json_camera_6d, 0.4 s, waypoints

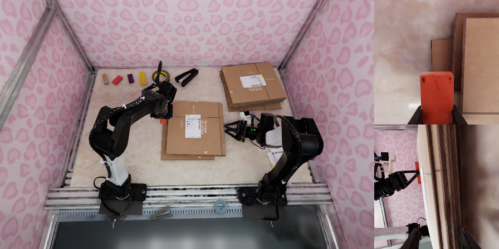R 198 21 998, -92 -16 36, 22 55 81, 44. L -119 -48 1021, -2 18 98, 100 2 2, 29. Camera 941, 1 -48 -88
{"right": {"position": [0.198, 0.021, 0.998], "rotation": [0.327, -0.820, 0.469, 0.219, 0.549, 0.807], "gripper": 0.044}, "left": {"position": [-0.119, -0.048, 1.021], "rotation": [0.015, -0.984, 0.179, 1.000, 0.019, 0.020], "gripper": 0.029}}

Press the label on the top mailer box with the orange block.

{"right": {"position": [0.197, 0.018, 0.999], "rotation": [0.332, -0.821, 0.464, 0.221, 0.546, 0.809], "gripper": 0.043}, "left": {"position": [-0.118, -0.047, 1.021], "rotation": [0.019, -0.983, 0.181, 1.000, 0.022, 0.016], "gripper": 0.012}}
